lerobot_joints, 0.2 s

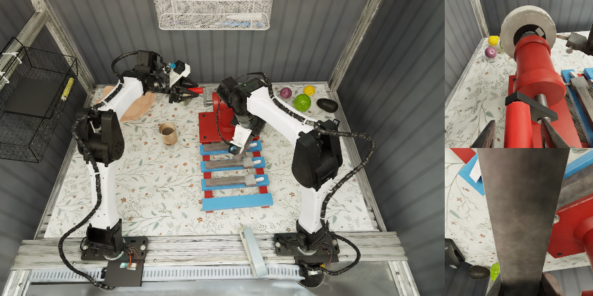R joints 33 109 99 -75 22 -115, 348 -150 161, 26 -25 -93, 55 83 -7, 24. L joints -11 130 115 -33 66 51, 500 52 210, 9 -94 -32, -99 -6 -10, 43. Camera -177 -38 863, 54 -1 -84, -2 -100 -1
{"right_j1.pos": 33.0, "right_j2.pos": 108.9, "right_j3.pos": 99.3, "right_j4.pos": -75.1, "right_j5.pos": 21.6, "right_j6.pos": -114.8, "right_grip.pos": 25, "left_j1.pos": -10.6, "left_j2.pos": 130.4, "left_j3.pos": 115.4, "left_j4.pos": -33.0, "left_j5.pos": 65.6, "left_j6.pos": 51.5, "left_grip.pos": 44}

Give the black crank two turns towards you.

{"right_j1.pos": 33.1, "right_j2.pos": 108.5, "right_j3.pos": 98.8, "right_j4.pos": -73.8, "right_j5.pos": 21.9, "right_j6.pos": -114.8, "right_grip.pos": 0, "left_j1.pos": -10.6, "left_j2.pos": 130.4, "left_j3.pos": 115.4, "left_j4.pos": -33.0, "left_j5.pos": 65.6, "left_j6.pos": 51.5, "left_grip.pos": 38}
